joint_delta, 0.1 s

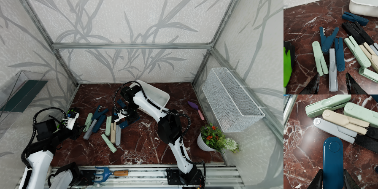R joints 41 130 124 -85 -22 -76, 285 25 125, -27 28 -92, 88 46 -11, 30. L joints 22 45 33 -37 30 29, 248 311 144, 71 -25 -65, -33 -95 1, 44. Camera -47 -60 795, 64 0 -77, -1 -100 0

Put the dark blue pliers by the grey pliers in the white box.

R479506565479584733493 L496505474511489504499
